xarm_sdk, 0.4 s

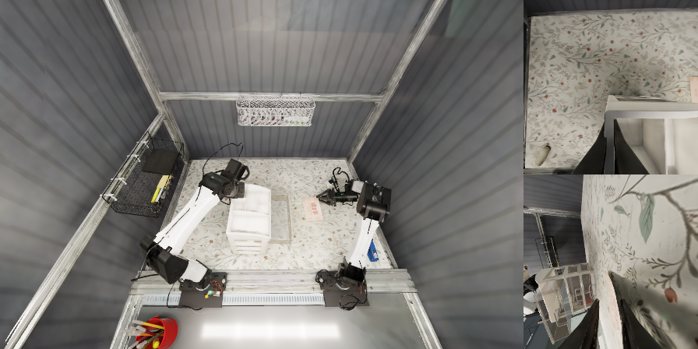R 409 -287 31, 18 91 -38, -2 -38 -92, 25. L 318 169 248, 49 0 -87, -4 -100 -2, 9. Camera -106 47 894, 63 0 -78, 0 -100 0
right.set_servo_cartesian([409.1, -287.5, 31.5, -112.5, -2.9, -10.2])
right.set_gripper_position(219)
left.set_servo_cartesian([318.4, 168.9, 247.6, -178.6, -29.6, -2.7])
left.set_gripper_position(76)

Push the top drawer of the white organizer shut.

right.set_servo_cartesian([392.8, -319.7, 41.0, -112.5, -2.7, -10.5])
right.set_gripper_position(227)
left.set_servo_cartesian([318.6, 168.8, 247.7, -178.7, -29.6, -2.6])
left.set_gripper_position(0)
